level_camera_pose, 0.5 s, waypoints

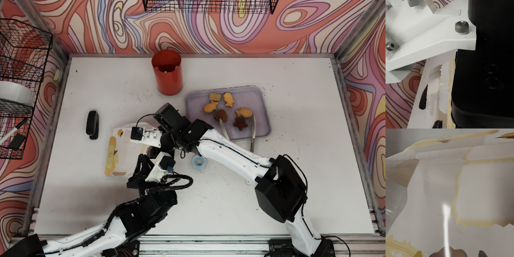R -139 814 269, -67 74 -3, 4 7 100, 44. L -154 767 229, -27 20 94, 70 72 5, 12. Camera 906, 0 92 39, 100 0 0
R465703317433574497504507600044 L461692307473520594570572505012

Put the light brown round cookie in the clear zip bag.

R465703319433574500506506600054 L461692307473520594569572505000
